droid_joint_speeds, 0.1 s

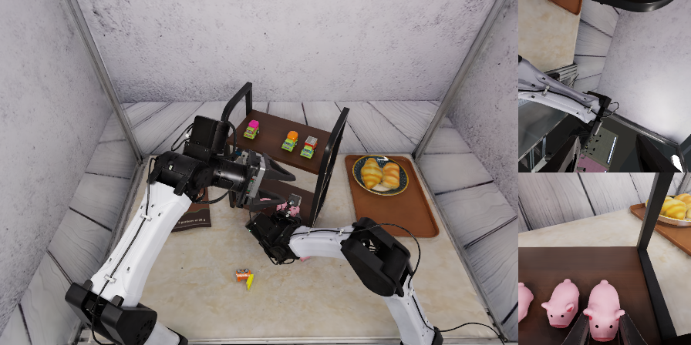R joints 53 126 81 -13 64 59, 407 -27 77, 85 -37 -37, -42 -91 -4, 23. L joints -25 86 103 -59 61 -71, 243 33 413, -3 -95 -32, 31 -31 90, 50. Camera -147 86 893, 67 0 -74, -1 -100 0

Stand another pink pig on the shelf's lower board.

[0.00, 0.00, -0.02, 0.04, 0.02, -0.02, 0.80, 0.00, 0.00, 0.00, 0.00, 0.00, 0.00, 0.42]
